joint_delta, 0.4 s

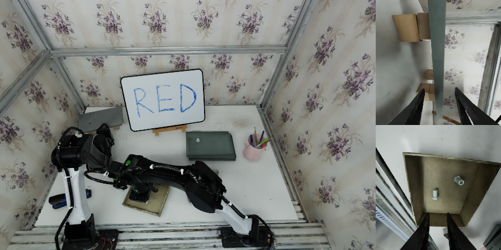R joints 68 130 113 -75 1 -9, 149 98 72, 1 -2 -100, 98 -20 2, 28. L joints 2 134 51 77 -11 -91, 528 364 58, 96 25 -9, 9 1 100, 50. Camera -146 -66 863, 65 -2 -76, -2 -100 0

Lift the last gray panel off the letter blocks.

R501494493504485498501 L500500500500500500499
